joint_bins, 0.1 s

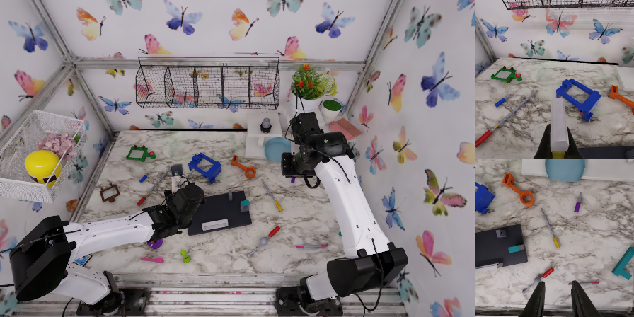R joints 12 85 100 -80 5 11, 310 -251 297, 42 2 -91, 1 -100 -1, 26. L joints -52 86 48 4 -58 -29, 333 107 201, 94 17 -30, 17 -98 -2, 10. Camera -125 -75 881, 63 -1 -77, 0 -100 1

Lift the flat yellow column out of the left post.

128 128 128 128 128 128 67 128 125 131 129 127 128 0
